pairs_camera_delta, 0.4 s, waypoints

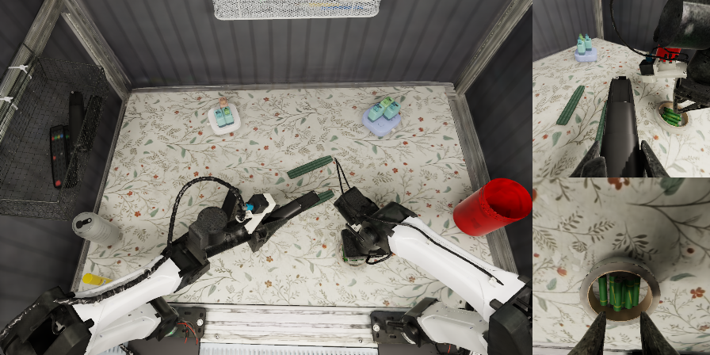R 234 181 797, 6 38 92, 100 -9 -3, 29. L 28 89 740, 86 -30 41, 47 76 -44, 33. Camera 868, -6 -43 -90

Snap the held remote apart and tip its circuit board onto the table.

R: position x=-2 y=-8 z=-27 rotation rx=+5.3 ry=-9.2 rz=-3.5 grip=-1 | L: position x=-18 y=+2 z=-55 rotation rx=+6.6 ry=+18.3 rz=+12.3 grip=-33
